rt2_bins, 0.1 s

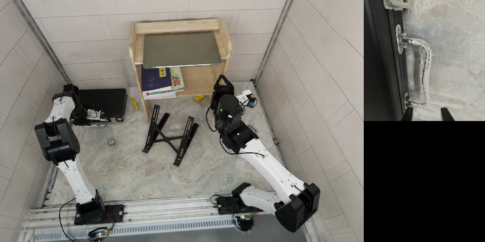R 350 -219 413, 99 -13 3, -3 -2 100, 52. L 441 403 86, 20 0 -98, -98 4 -20, 25. Camera -182 -38 956, 56 -4 -83, -7 -100 0

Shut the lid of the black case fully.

0 128 128 128 128 128 128 114 128 128 125 128 129 128 195
